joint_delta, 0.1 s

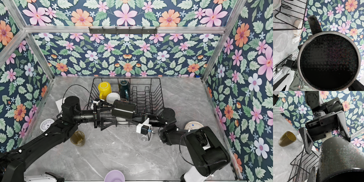R joints 24 93 33 71 -63 -44, 267 -26 221, 6 100 7, 59 -9 80, 8. L joints -21 75 42 20 59 -94, 274 44 248, 15 -98 -14, 28 -9 96, 93. Camera -115 -57 900, 63 -1 -78, -1 -100 1

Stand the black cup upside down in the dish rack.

R502500501499501501492 L490527532525474494499
